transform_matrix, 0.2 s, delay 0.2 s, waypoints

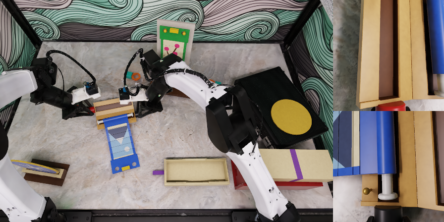R 362 82 35, -26 52 -81, 96 25 -14, 24. L 364 261 45, 9 -53 -84, -96 -26 6, 24. Camera 11 -5 708, 47 -1 -88, 0 -100 1
right matrix: -0.133 0.957 -0.259 0.362 0.813 0.255 0.524 0.082 0.567 -0.140 -0.812 0.035; gripper: 0.024
left matrix: 0.253 -0.963 0.089 0.364 -0.806 -0.261 -0.531 0.261 0.535 0.062 -0.842 0.045; gripper: 0.024

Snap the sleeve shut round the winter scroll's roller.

right matrix: -0.137 0.960 -0.243 0.363 0.822 0.248 0.513 0.082 0.553 -0.129 -0.823 0.034; gripper: 0.000
left matrix: -0.048 -0.842 0.537 0.372 -0.870 -0.229 -0.437 0.258 0.491 -0.488 -0.721 0.065; gripper: 0.000
